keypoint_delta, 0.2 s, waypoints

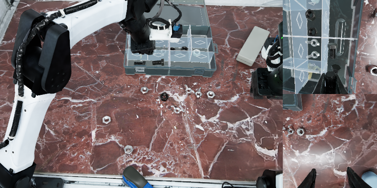R 316 567 356, 2 96 28, 100 -1 -5, 49. L 26 621 549, 29 94 17, 1 18 -98, 15. Camera 708, 0 85 53, 100 0 0

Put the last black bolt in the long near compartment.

R500500500495500500504500499 L502528502506496514508501484
